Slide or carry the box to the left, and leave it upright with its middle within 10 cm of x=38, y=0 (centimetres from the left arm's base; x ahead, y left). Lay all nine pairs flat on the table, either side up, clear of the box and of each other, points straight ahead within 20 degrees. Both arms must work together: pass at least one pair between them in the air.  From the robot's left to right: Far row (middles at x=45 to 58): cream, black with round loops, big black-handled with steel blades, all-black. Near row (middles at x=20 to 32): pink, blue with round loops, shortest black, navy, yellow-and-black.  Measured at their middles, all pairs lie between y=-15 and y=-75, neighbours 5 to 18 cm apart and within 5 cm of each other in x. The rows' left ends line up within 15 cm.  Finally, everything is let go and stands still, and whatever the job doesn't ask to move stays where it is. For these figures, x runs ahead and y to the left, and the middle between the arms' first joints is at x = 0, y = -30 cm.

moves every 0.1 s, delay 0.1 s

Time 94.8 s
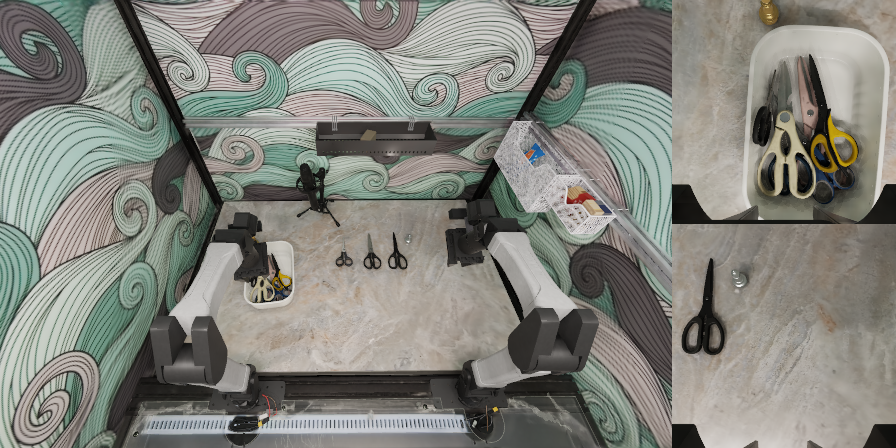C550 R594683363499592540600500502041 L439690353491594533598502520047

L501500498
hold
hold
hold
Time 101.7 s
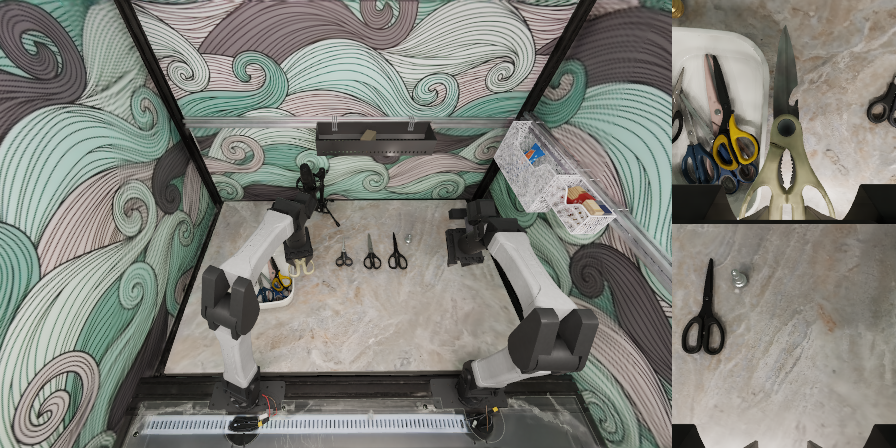C550 R594684363499592540600500502041 L473687364495598521598501522028

L499498500
L499498500
L500498500
L500498500
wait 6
L501502502499502500490
L502507504499504501490
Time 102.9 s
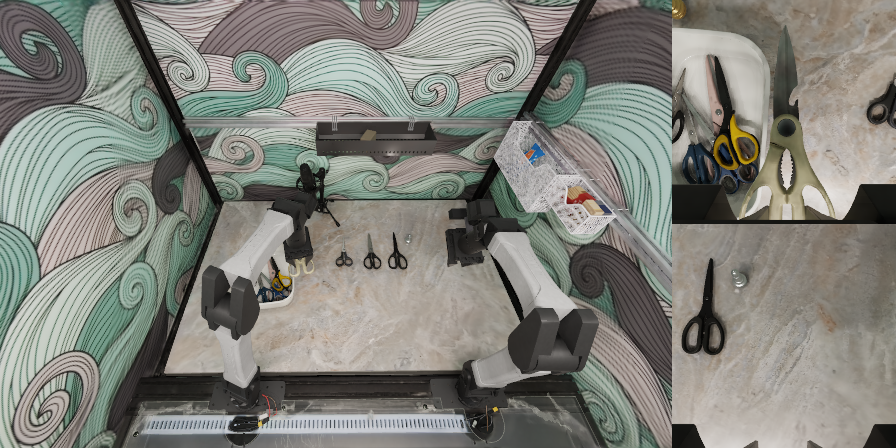C550 R594684363499592540600500502041 L473686364494598521598501522028

L507518512498508502490
L511530520498511504490
L515538529499513504490
L514541530500513504490
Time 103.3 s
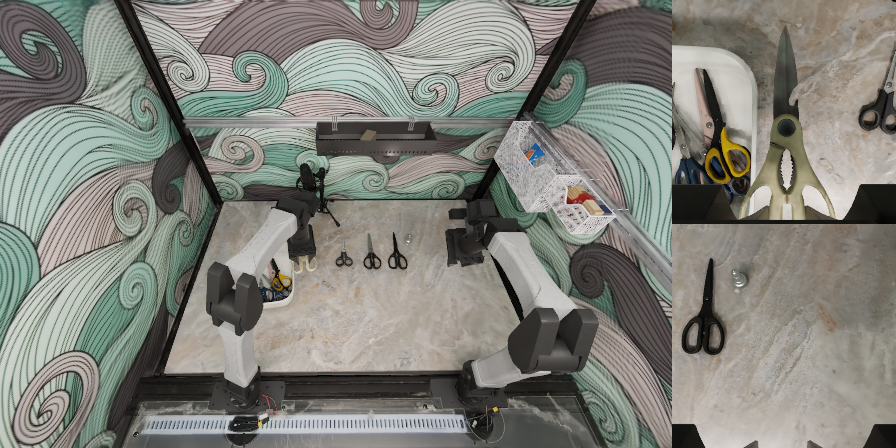C550 R594684363499592540600500502041 L476689369495597523599501516028

L511535527501512503490
L508537522500510503490
L506542517500509503490
L504537510498507502490
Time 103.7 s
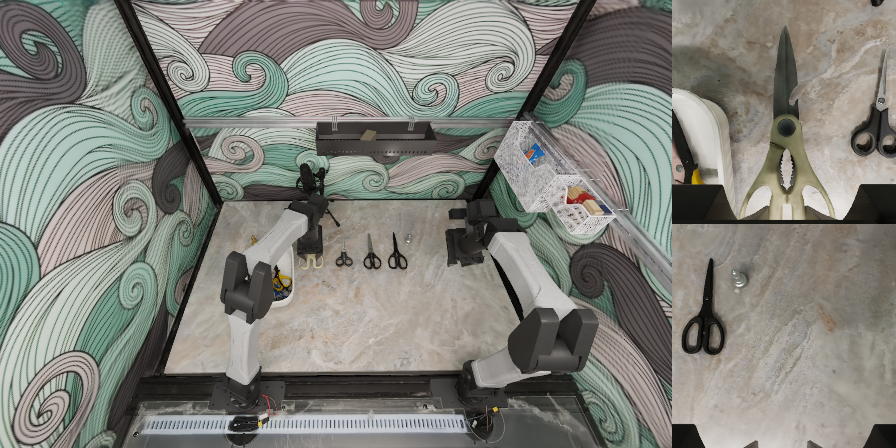C550 R594684363499592540600500502041 L480699378496596528600502507028

L500544501496505503490
L497553495495504503490
L499553499497503502490
L500549501498502501490
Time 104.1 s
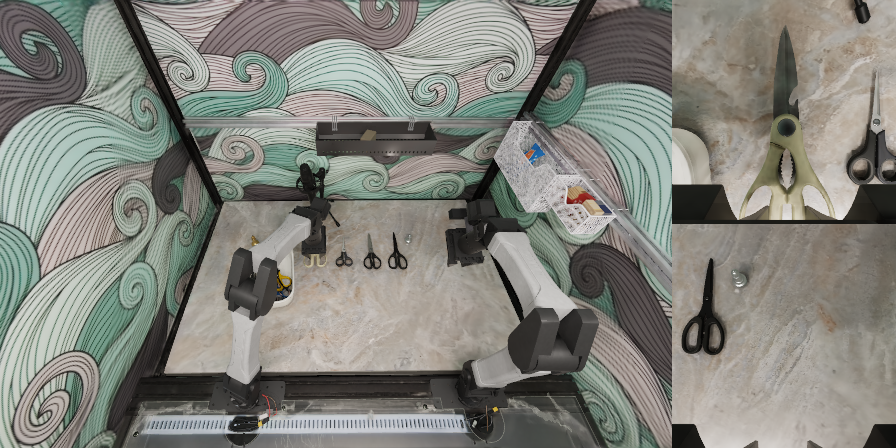C550 R594684363499592540600500502041 L482707384499594533600500503028

L501537501499502501490
L499529498498502501490
L497525493495502502490
L496524491494502503490
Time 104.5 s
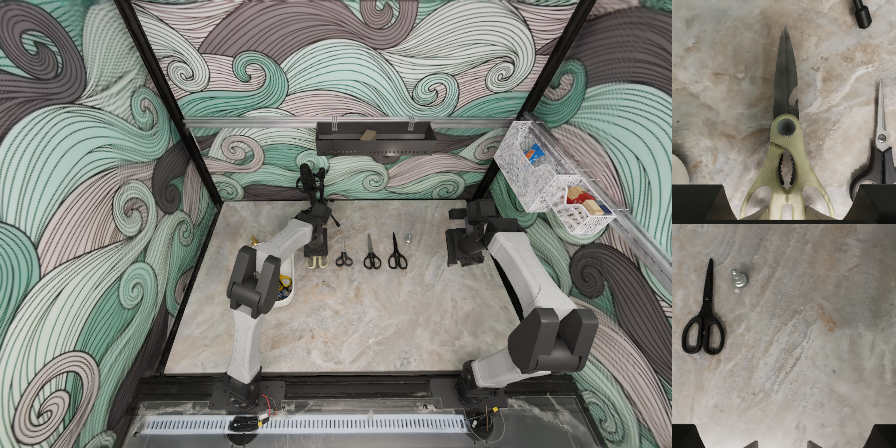C550 R594684363499592540600500502041 L484712387501593538600498503028

L496524490494502503490
L496524490494502503490
L496523490494501503516
L496523490494501503516
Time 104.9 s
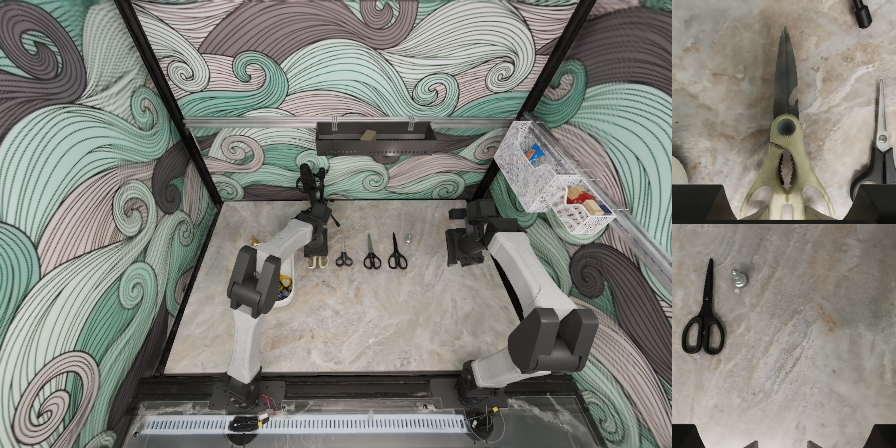C550 R594684363499592540600500502041 L483713387500593538600498502028

L496520491495501502515
L497514494497501502500
L499507497
hold
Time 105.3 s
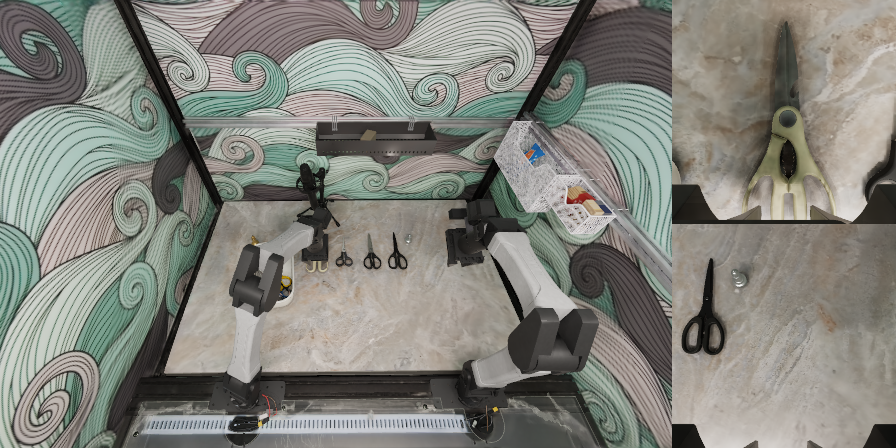C550 R594684363499592540600500502041 L482718385499594533600501502042

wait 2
L500497501
L501495503501500499500
L503485507503500498500
L505476511505500498500
L505461513506500497500
L505447516508500496500
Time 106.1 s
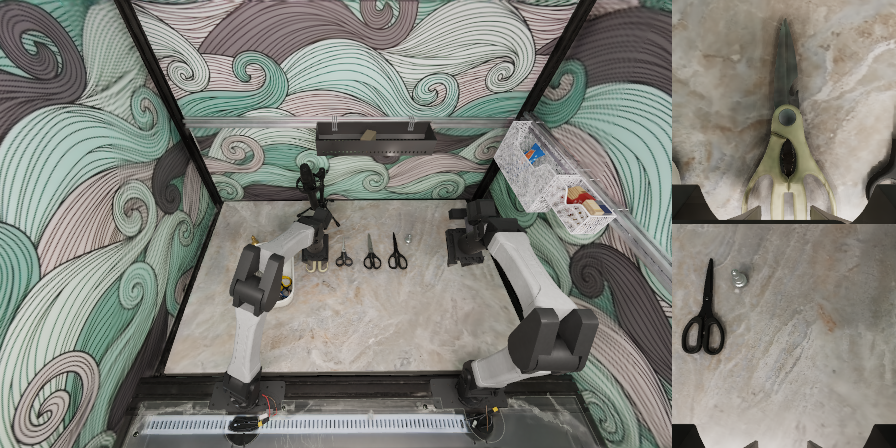C550 R594684363499592540600500502041 L483717385498594533600501501042

L494443502506500497506
L482442487504500498506
L475445479503499498500
L471450478505498497500
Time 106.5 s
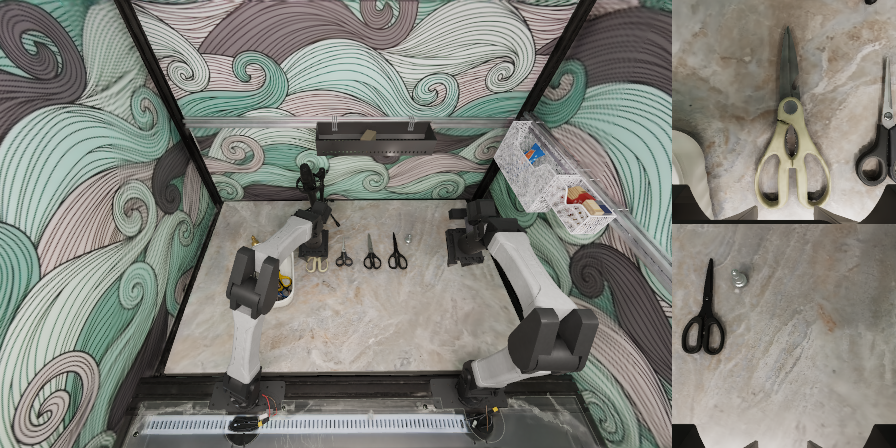C550 R594684363499592540600500502041 L481707382498595532600502500048

L467460475503498498500
L477472481
L477476481502496498500
L474477477502492497500
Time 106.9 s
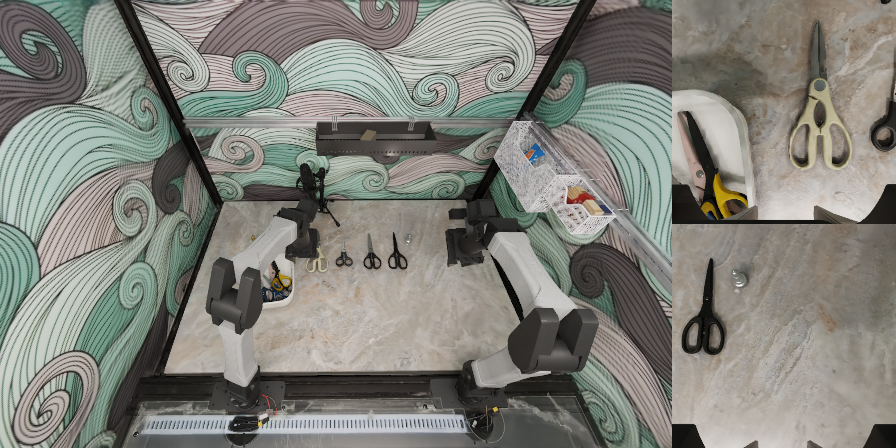C550 R594684363499592540600500502041 L472699375497595532600503502048

L472476476503490497500
L470474477504486497500
L471476475505483497500
L472480477504483497500
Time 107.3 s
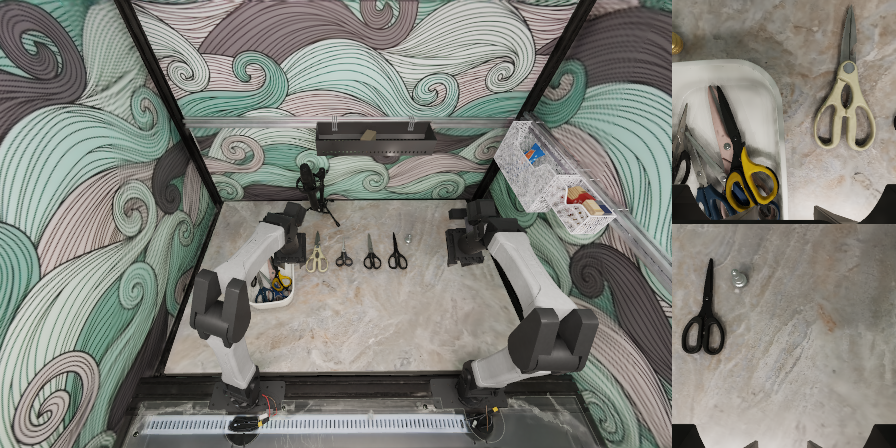C550 R594684363499592540600500502041 L463695366494595531599503512048

L474482479504484498500
L477483483504485498500
L480485484503486499500
L483485487504488499500
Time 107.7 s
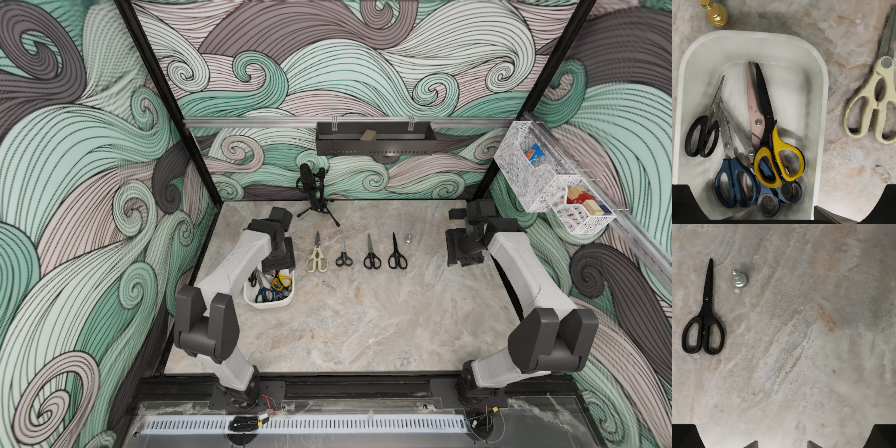C550 R594684363499592540600500502041 L456694360490595530597502523048

L485486489504489498500
L488486491504492498500
L490487492503492499500
L491488491503493499500
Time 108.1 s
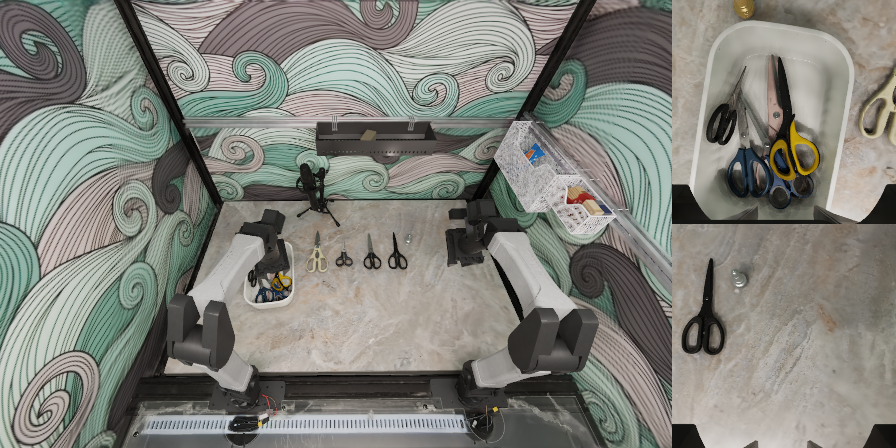C550 R594684363499592540600500502041 L453693357488595530595502530048

L490488491503493499500
L489488491503493499500
L490487491503493499500
L492488493503494499500
